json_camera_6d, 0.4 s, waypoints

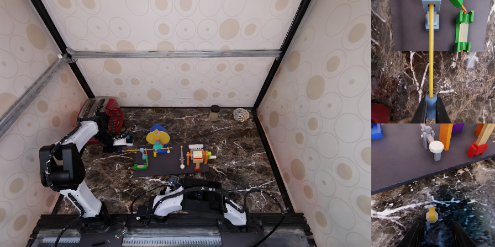R -52 337 841, 25 -18 95, 95 22 -21, 38. L -351 145 887, 25 60 76, 8 77 -64, 13. Camera 885, 0 -64 -77
{"right": {"position": [-0.052, 0.337, 0.841], "rotation": [0.167, -0.959, -0.229, 0.954, 0.216, -0.209], "gripper": 0.038}, "left": {"position": [-0.351, 0.145, 0.887], "rotation": [0.965, -0.218, -0.145, 0.078, 0.768, -0.635], "gripper": 0.013}}

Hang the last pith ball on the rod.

{"right": {"position": [-0.054, 0.330, 0.855], "rotation": [0.187, -0.951, -0.247, 0.957, 0.234, -0.173], "gripper": 0.040}, "left": {"position": [-0.351, 0.145, 0.887], "rotation": [0.965, -0.217, -0.146, 0.077, 0.769, -0.635], "gripper": 0.000}}
